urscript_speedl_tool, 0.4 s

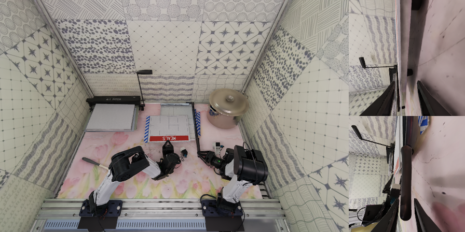R 167 845 395, -79 27 55, 32 95 0, 32. L -29 852 465, -4 21 98, 5 98 -21, 45. Camera 888, 1 77 64, 100 -1 0

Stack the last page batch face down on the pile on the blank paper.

speedl(in_tool([0.000, 0.000, 0.000, 0.00, 0.00, 0.00]), a=5) # right
rq_move(168) # right
speedl(in_tool([0.001, -0.001, 0.002, 0.00, 0.00, 0.00]), a=5) # left
rq_move(128) # left
